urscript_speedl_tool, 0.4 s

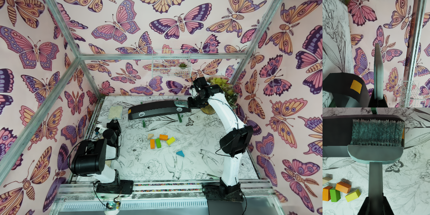R 196 665 550, -21 91 35, 97 16 16, 19. L -302 732 500, -17 3 98, 0 -100 3, 3. Camera 898, 1 77 63, 100 -1 0

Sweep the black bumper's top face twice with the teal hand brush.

speedl(in_tool([0.000, 0.001, -0.001, 0.00, 0.00, 0.00]), a=5) # right
rq_move(255) # right
speedl(in_tool([0.000, 0.000, 0.000, 0.00, 0.00, 0.00]), a=5) # left
rq_move(255) # left
